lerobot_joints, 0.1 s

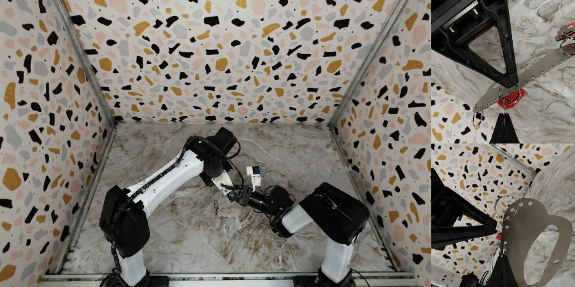R joints 36 110 28 86 -29 63, 291 14 142, 41 91 5, 46 -15 -88, 2. L joints -41 103 95 -63 -1 108, 318 41 175, 28 -21 -94, -48 82 -33, 2. Camera -115 75 875, 64 -2 -77, -1 -100 2
{"right_j1.pos": 36.3, "right_j2.pos": 110.1, "right_j3.pos": 27.9, "right_j4.pos": 85.7, "right_j5.pos": -29.1, "right_j6.pos": 63.2, "right_grip.pos": 2, "left_j1.pos": -41.0, "left_j2.pos": 102.6, "left_j3.pos": 95.5, "left_j4.pos": -62.5, "left_j5.pos": -1.5, "left_j6.pos": 108.4, "left_grip.pos": 2}

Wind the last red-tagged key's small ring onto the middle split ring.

{"right_j1.pos": 36.2, "right_j2.pos": 110.0, "right_j3.pos": 27.8, "right_j4.pos": 86.6, "right_j5.pos": -28.5, "right_j6.pos": 62.9, "right_grip.pos": 0, "left_j1.pos": -40.8, "left_j2.pos": 102.7, "left_j3.pos": 95.4, "left_j4.pos": -63.4, "left_j5.pos": -0.8, "left_j6.pos": 108.5, "left_grip.pos": 0}
